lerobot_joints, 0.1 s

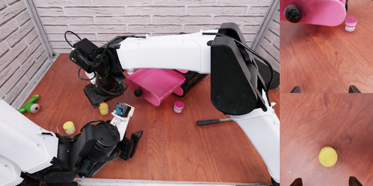R joints 62 133 119 -51 10 21, 279 174 92, 34 28 -90, 63 -78 0, 55. L joints -73 78 5 43 -38 -19, 177 71 63, 79 -47 -40, -51 -86 -1, 57. Camera -128 33 502, 73 2 -68, 2 -100 -1
{"right_j1.pos": 62.3, "right_j2.pos": 133.5, "right_j3.pos": 119.0, "right_j4.pos": -50.8, "right_j5.pos": 10.3, "right_j6.pos": 21.1, "right_grip.pos": 62, "left_j1.pos": -72.6, "left_j2.pos": 78.3, "left_j3.pos": 5.4, "left_j4.pos": 43.1, "left_j5.pos": -38.1, "left_j6.pos": -18.7, "left_grip.pos": 64}

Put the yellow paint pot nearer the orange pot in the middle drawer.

{"right_j1.pos": 62.0, "right_j2.pos": 134.4, "right_j3.pos": 118.7, "right_j4.pos": -49.7, "right_j5.pos": 10.1, "right_j6.pos": 20.8, "right_grip.pos": 63, "left_j1.pos": -72.6, "left_j2.pos": 78.3, "left_j3.pos": 5.4, "left_j4.pos": 43.2, "left_j5.pos": -38.1, "left_j6.pos": -18.7, "left_grip.pos": 65}
